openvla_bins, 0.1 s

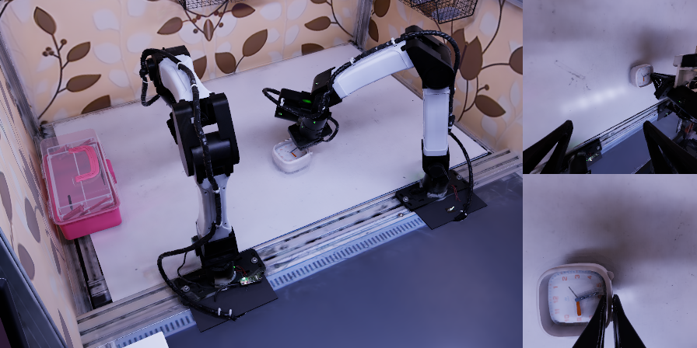R 120 -83 1379, -8 36 93, 88 -41 23, 6. L -126 -101 1203, 36 45 82, 86 -50 -10, 92. Camera 950, 0 -72 -69

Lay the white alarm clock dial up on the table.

128 128 128 128 129 128 0 127 129 127 136 128 141 255
